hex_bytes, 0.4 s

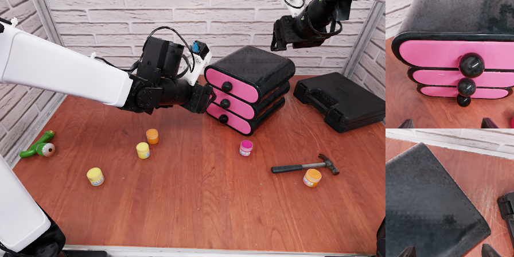R 244 256 597, -12 76 64, 98 -1 18, 56. L 23 343 508, 56 48 67, 76 3 -65, 58. Camera 502, -1 68 73, 100 1 0

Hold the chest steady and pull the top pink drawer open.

8207D483A8177E97E65F38458618347CA7FC81359C
